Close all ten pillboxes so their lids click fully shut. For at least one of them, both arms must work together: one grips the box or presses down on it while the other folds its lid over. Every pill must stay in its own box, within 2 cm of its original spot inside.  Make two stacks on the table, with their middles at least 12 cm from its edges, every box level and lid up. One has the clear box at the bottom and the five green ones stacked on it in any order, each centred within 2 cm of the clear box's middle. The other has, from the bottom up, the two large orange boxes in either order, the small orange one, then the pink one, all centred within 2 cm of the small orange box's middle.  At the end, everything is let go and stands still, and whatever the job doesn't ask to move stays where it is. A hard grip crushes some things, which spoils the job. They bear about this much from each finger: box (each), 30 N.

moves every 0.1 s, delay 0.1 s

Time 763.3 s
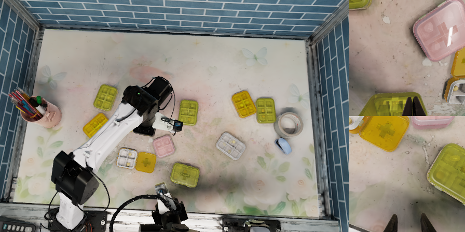C577 R496726234487587548595497530026 L475719292501600496482496402003

L504512513511501509500
L500513512508500504500
L497517511506498501500
L498513509505498500500
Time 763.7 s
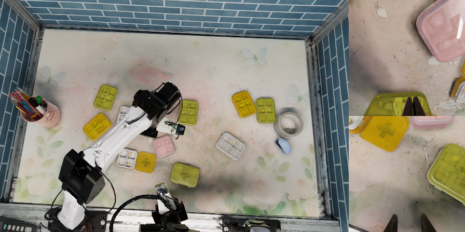C577 R496726234487587548595497530026 L475722292493600499480498402003

L503506509506499498500
L506499512507499497500
L506498510506499497500
L500496511506498497500
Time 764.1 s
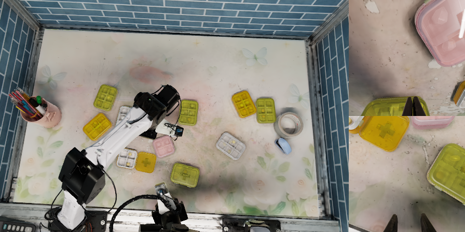C577 R496726234487587548595497530026 L474725292491600499480497402003

L494495512505498497500
L489491511505499498500
L489486511505499497500
L491481510506500497500
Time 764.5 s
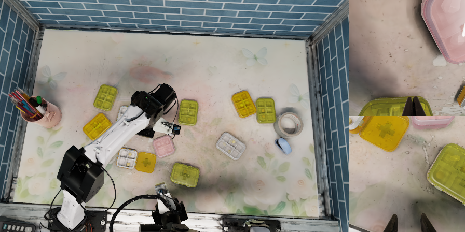C577 R496726234487587548595497530026 L471727293491600499482497402003

L493477509506501496500
L492475509506501496500
L490476509505501497500
L487480508505501498500
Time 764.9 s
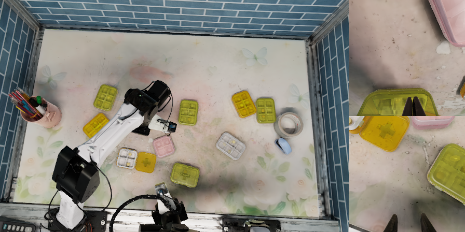C577 R496726234487587548595498530026 L467724296492600500482499402003

L484482507504501498500
L481484507504501498500
L479485508505501498500
L475489510505501497500
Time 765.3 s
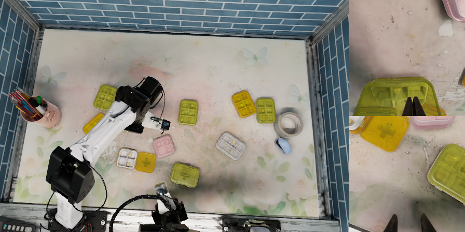C577 R496726234487587548595498530026 L460723296491600498482497402003

L473493512506502497500
L476499514506502497500
L481502515507502497500
L489502514507502497500
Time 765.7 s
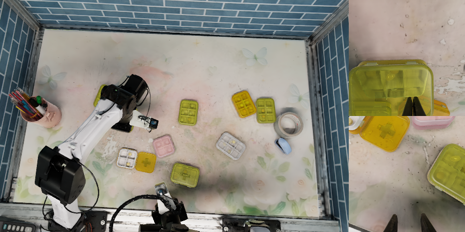C577 R495726234487587548595498530026 L450726298491600497483495402003

L495501513508502497500
L497501512508502497500
L498502511507501497500
L499500511507501497500
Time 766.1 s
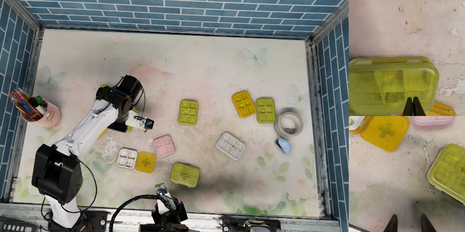C577 R495726234487587548595498530026 L448730298491600498482496402002

L501496511507501497500
L501498510506500498500
L500501510506500498500
L499504510506500498500
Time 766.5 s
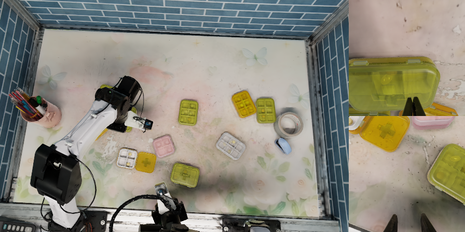C577 R495726234487587548595498530026 L447730298492600498481497402002

L499505509505500498500
L499505509505499498500
L499505509504499498500
L499505509504499499500
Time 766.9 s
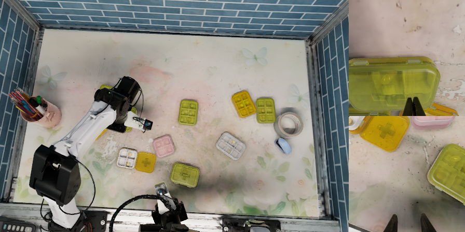C577 R495726234487587548595498530026 L447730298493600499480498402002

L499505509504499499500
L499505509504499499500
L499505509504499499500
L499505509504499499500
L499505509504499499500
L499505509504499499500
L499505509504499499500
L499505509504499499500
L499505509504499499500
L499505509504499499500
R498494502500502503479 L498492503502499499500
R496488504499504506479 L497479497499500499500
R494486505498508513492 L500473496497500495540
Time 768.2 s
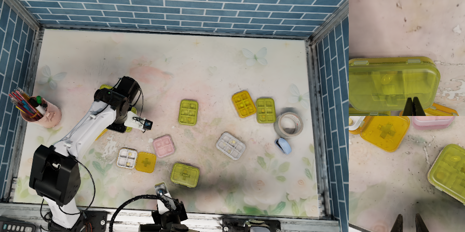C577 R495725234486587548595498530001 L447730298493600499480497402002

R493486506498512519500 L505467497495501490540
R494487507497514523500 L510465494494501482540
R497492506496515524500 L513465490493501477540
R499496508495515524500 L513469482492501473540
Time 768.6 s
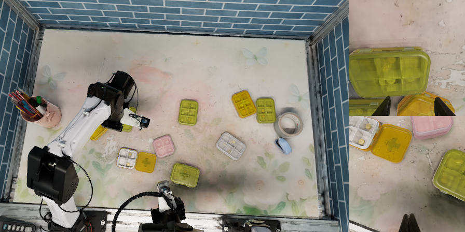C577 R493722235478584549597514521001 L446725297500600492480492402059

R497496507495515525500 L515469478493501470521
R495496507494515526500 L516472475495501468505
R493494507494515527500 L516477471495501468500
R493494507494514528500 L516481472497500467500
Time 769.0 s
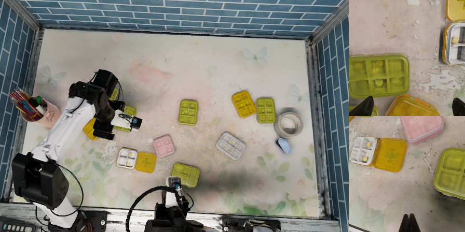C577 R493722238468580551594534506001 L447720291524596483480488403088

R493494507494514528500 L516483476500500466500
R493494507494513528500 L516486479503499466500
R492493507494513528500 L516488482506498466500
R496497505495510522500 L515492484508498466500
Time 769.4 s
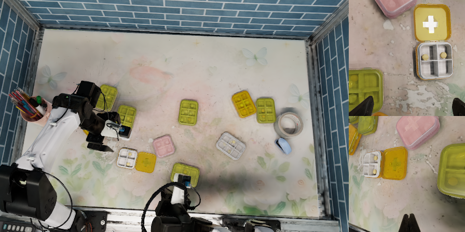C577 R493722240457573553583555491001 L447720280549584477480485403088

R500500504496507516500 L514494486509497466500
R500499502497504511500 L512496489510496469500
R500498501497502508500 L511495492510496473500
R499497499498501506500 L510493495511497477500
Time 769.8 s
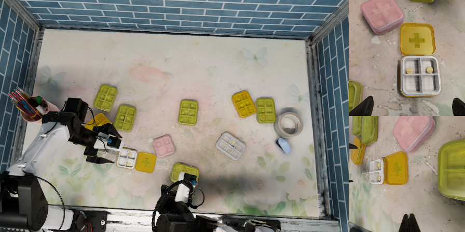C577 R492723241452569554575564483001 L448724271570568480483489402088

R500498499498500504500 L510489502511498483500
R500500498499500503500 L508490503509498488500
R501500498499500503500 L506490503507498491500
L504492500504498492500
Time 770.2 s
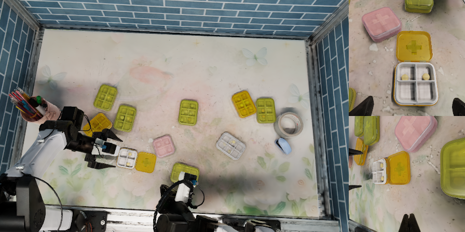C577 R492723241451568554572567482001 L449725268579560484484495401088

L503493498503498493500
L503494498503498494500
L503495496503498494500
L503494498503498494500
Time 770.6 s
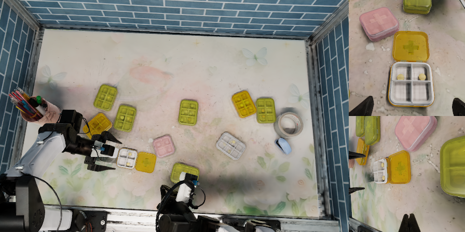C577 R492722241450568554571568482001 L448726266580558484486493401088

L504492501504498495500
L505490504505498495500
L505490505505499495500
L505489505504499495500
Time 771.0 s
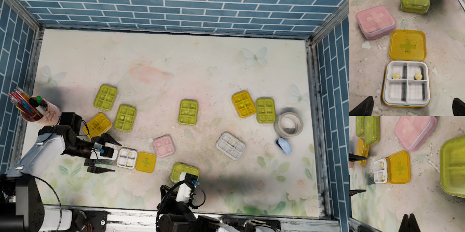C577 R492722241450568554571568482001 L448727265580557485486492401088

L505490504504499495500
L504491504504499496500
L503493503503499497500
L501497501
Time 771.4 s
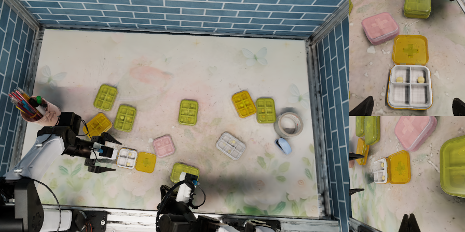C577 R492722241450568554571568482001 L449724266583555487487497401088

hold
hold
hold
hold
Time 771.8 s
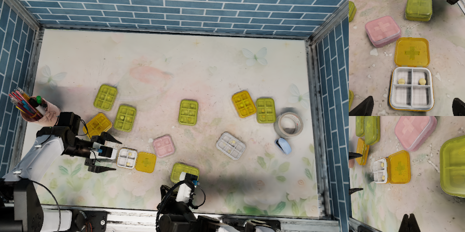C577 R492722241450568554571568482001 L449724266583554488488497401088

hold
L504509499500502501500
L509516498500503501500
L510524498500504501500
L509529498498504501500
L505528500498502501500
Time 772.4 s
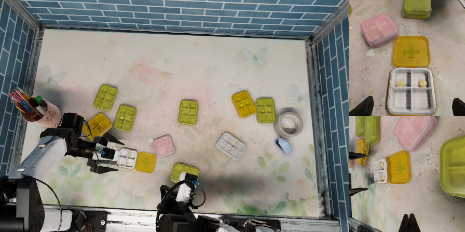C577 R492722241450568554571568482001 L451728266583554486485499401088

L503524501
L503519501
L503517501
L502512500498501501490
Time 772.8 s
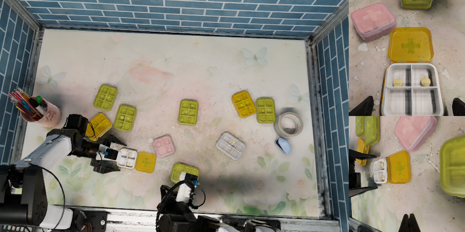C577 R492722241450568554571568482001 L452734266583554486484499401088

L502509499497500501490
L502506498497500501493
L502505498
L502505498497500501500
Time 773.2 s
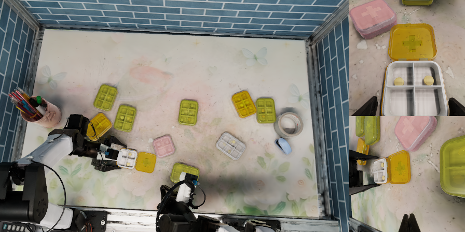C577 R492722241450568554571568482001 L452735266583554486483500401079

L502505497497500501500
L501504497497500501489
L501503498498500501489
L500502499498500501493
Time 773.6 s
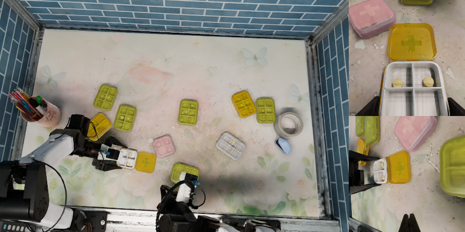C577 R492722241450568554571568482001 L452736266583554485483498401072

hold
hold
hold
L499502500500501501506
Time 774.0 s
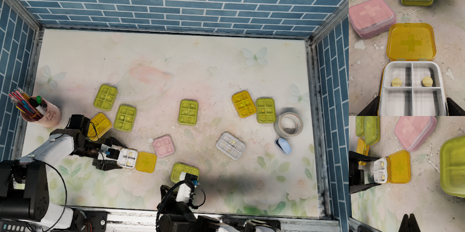C577 R492722241450568554571568482001 L452736266583554485484498401071

L499502499
L499502499
L499502500
L498488495497500502500
L498475490494500502500
L499464491495499501500
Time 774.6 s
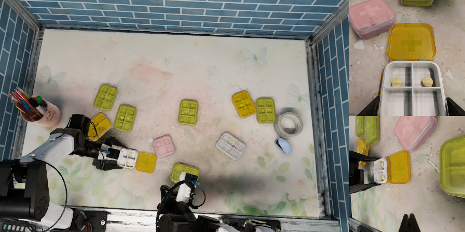C577 R492722241450568554571568482001 L452736265582554483483495402071

L501455497
L507456498502497498500
L512462494503497498500
R495504503500501502500 L514471485503498498500
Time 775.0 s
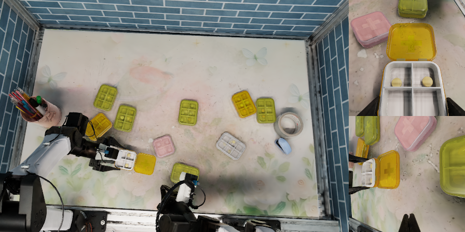C577 R492722241450568554571568481001 L453725264581556483483494402071

R491507505501503504500 L514479481502499497500
R487509506501504505500 L511485481502499497500
R489506505501504505500 L508488490503499497500
R492504504501503504500 L505489498504498496500
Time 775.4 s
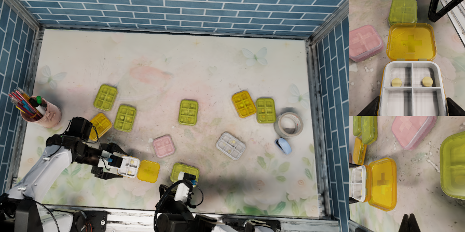C577 R490726241450568554571568480001 L457722256580557481482493402071

R494503504501503503500 L503490504504498496500
R497506504 L503491504504498496500
R498509503500502500500 L503491504504498496500
R498508502 L503491503504499496500
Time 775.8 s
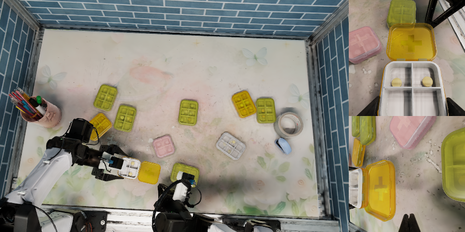C577 R490728242450567555570568480001 L457722257580557482483493402071

R498509502500502500500 L502491503503499496500
R499509502 L502493502502499496500
R499506502 L502495501501499497500
R499503502 L502497500
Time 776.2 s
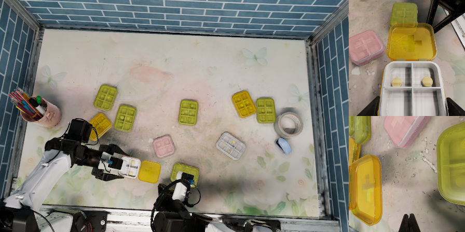C577 R490730241452568555571567479001 L458720257581556484483496402071

R498500502 L501498500
R498500502
R498501502
R499501502
